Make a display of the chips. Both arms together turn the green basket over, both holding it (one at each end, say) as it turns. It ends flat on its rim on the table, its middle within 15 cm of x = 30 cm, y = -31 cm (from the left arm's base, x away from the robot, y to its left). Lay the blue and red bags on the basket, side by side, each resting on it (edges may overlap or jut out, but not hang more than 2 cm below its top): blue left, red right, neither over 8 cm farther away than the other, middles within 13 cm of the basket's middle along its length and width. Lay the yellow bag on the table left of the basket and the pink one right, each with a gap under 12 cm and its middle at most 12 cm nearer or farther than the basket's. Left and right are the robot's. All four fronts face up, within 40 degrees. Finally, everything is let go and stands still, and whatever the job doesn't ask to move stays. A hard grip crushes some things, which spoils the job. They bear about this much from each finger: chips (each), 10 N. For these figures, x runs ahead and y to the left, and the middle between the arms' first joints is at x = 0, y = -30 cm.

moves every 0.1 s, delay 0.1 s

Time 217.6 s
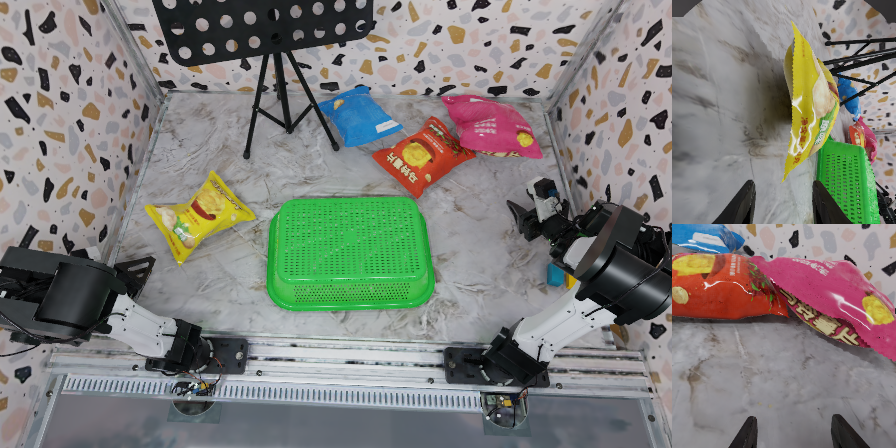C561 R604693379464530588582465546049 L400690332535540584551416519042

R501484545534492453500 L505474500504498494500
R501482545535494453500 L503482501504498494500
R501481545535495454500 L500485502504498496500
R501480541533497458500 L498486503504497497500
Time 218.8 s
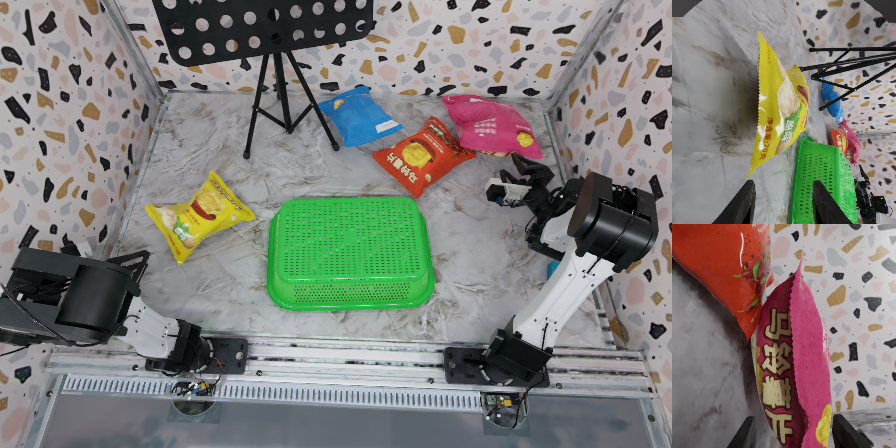C561 R602690399465511593518403518049 L401683332536535586545413517042

R502493509504503498500
R502493507503502499500
R502496504
R502498502
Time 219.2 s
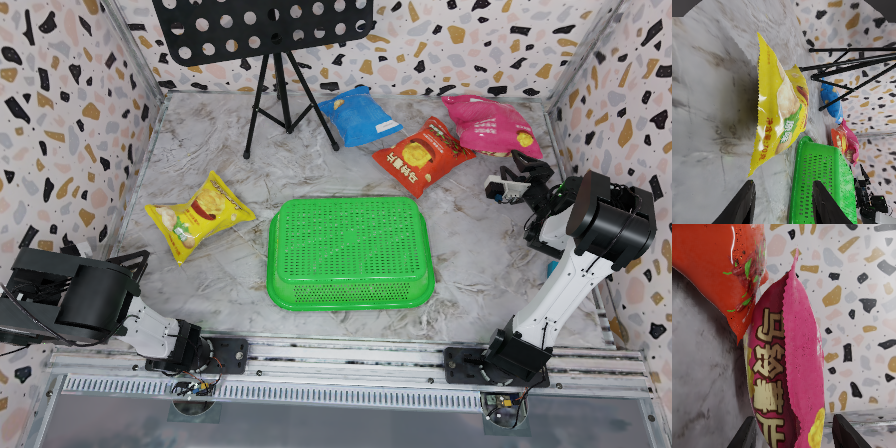C561 R603689401466508594516402515049 L401683332536535586545413517042

hold
hold
hold
hold
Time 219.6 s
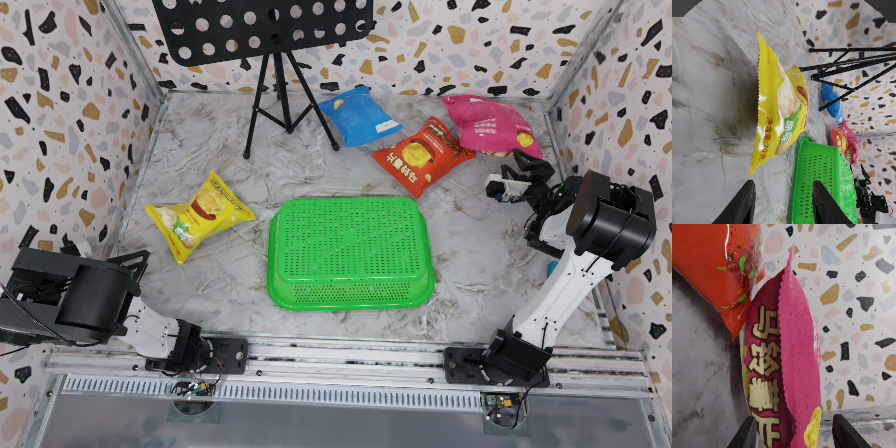C561 R603689402467508594516402514049 L401683332536535586545413517042

R496501507500500500500
R492502514500501499500
R489503520
R489503522
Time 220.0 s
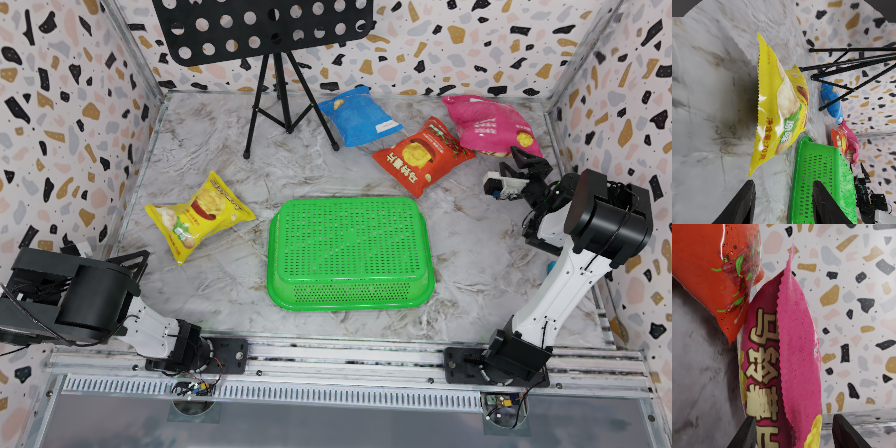C561 R601688405466507594515402513049 L401683332536535586545413517042

R493505521
R496506520498502500500
R499506512497502500468
R500505506497502501468
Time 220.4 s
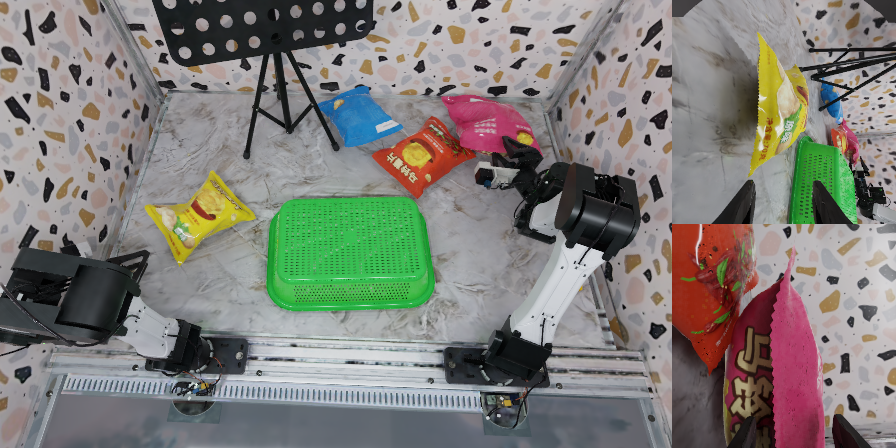C561 R598688412466506594514402512035 L401683332536535586546413517042

R502507500497501501483
R502507497
R502507497498501500491
R502506497498501500491
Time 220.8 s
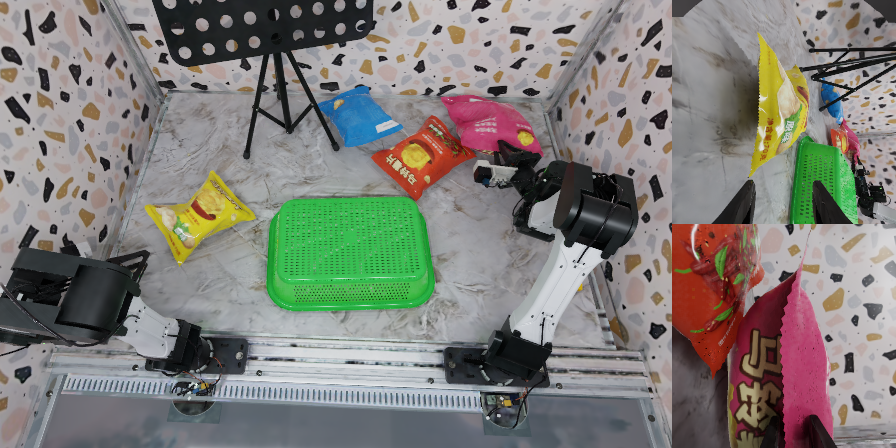C561 R598689412467508594514402513012 L401683332536535586546413517042

R502504497
R502504497
R502504497
R502504497
R502504497
R502504498
